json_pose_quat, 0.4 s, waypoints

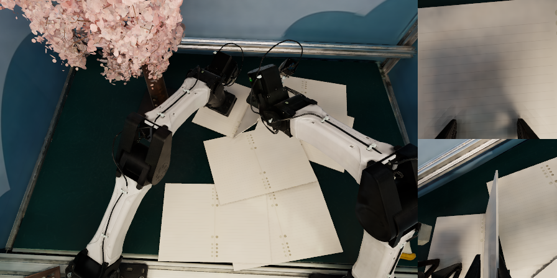R 503 -94 130, 76 -8 -64, -34 -90 -29, 16. L 531 34 18, 36 -20 -91, -46 -89 2, 58. Camera 5 54 781, 46 2 -89, 5 -100 1
{"right": {"position": [0.503, -0.094, 0.130], "rotation": [0.060, -0.880, 0.219, -0.418], "gripper": 0.016}, "left": {"position": [0.531, 0.034, 0.018], "rotation": [0.057, 0.951, -0.227, 0.202], "gripper": 0.058}}

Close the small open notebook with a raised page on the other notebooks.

{"right": {"position": [0.509, -0.088, 0.131], "rotation": [0.056, -0.858, 0.228, -0.457], "gripper": 0.010}, "left": {"position": [0.519, 0.043, -0.009], "rotation": [0.048, 0.959, -0.228, 0.163]}}
